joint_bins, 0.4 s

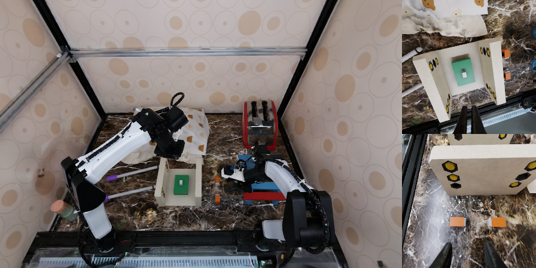R joints 1 75 43 -55 -45 -86, 198 -182 114, 2 71 -70, 100 -3 -1, 40. L joints -44 104 109 -83 3 -31, 262 38 235, 13 -19 -97, -24 -96 15, 3. Camera -151 -56 866, 64 -1 -76, -1 -100 0

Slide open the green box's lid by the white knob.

128 128 128 128 128 128 108 125 143 115 138 125 109 7
